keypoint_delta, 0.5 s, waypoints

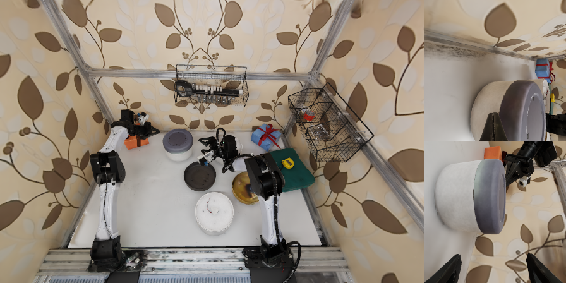R -39 732 620, -83 21 52, -14 -98 17, 74. L -309 745 735, 69 55 47, 66 -74 -10, 0. Camera 863, 2 75 66, 100 -2 0

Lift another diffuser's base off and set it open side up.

R481512508487487498490475476 L504506499502501496502502495
